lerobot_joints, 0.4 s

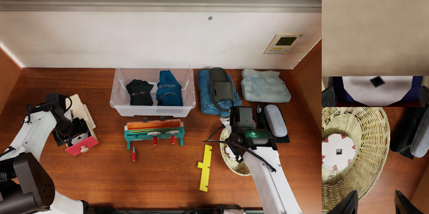R joints -2 73 59 -57 30 -34, 265 -341 177, 25 -51 -82, 38 -73 57, 34. L joints 16 100 72 -59 -1 -15, 308 343 87, 3 2 -100, 52 -86 0, 81. Camera 60 -15 820, 47 -1 -88, 0 -100 1
{"right_j1.pos": -2.2, "right_j2.pos": 73.3, "right_j3.pos": 58.8, "right_j4.pos": -57.4, "right_j5.pos": 30.1, "right_j6.pos": -33.8, "right_grip.pos": 35, "left_j1.pos": 15.7, "left_j2.pos": 99.7, "left_j3.pos": 71.7, "left_j4.pos": -58.7, "left_j5.pos": -1.0, "left_j6.pos": -14.6, "left_grip.pos": 84}

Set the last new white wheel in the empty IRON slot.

{"right_j1.pos": -2.2, "right_j2.pos": 73.3, "right_j3.pos": 58.8, "right_j4.pos": -57.4, "right_j5.pos": 30.1, "right_j6.pos": -33.8, "right_grip.pos": 37, "left_j1.pos": 15.7, "left_j2.pos": 100.3, "left_j3.pos": 69.9, "left_j4.pos": -56.2, "left_j5.pos": -1.0, "left_j6.pos": -14.6, "left_grip.pos": 85}
